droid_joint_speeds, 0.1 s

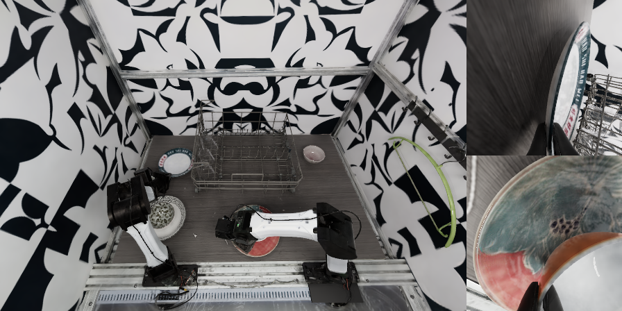R joints 76 109 78 -64 14 23, 119 0 56, 20 -15 -97, 78 -58 25, 4. L joints 24 112 46 28 31 -68, 442 391 26, 80 -24 -54, 53 -14 84, 5. Camera -120 67 885, 63 -1 -78, -2 -100 0

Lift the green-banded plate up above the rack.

[0.00, -0.01, 0.01, -0.02, 0.00, 0.00, 1.00, 0.00, -0.31, 0.11, -0.32, -0.03, 0.04, 1.00]
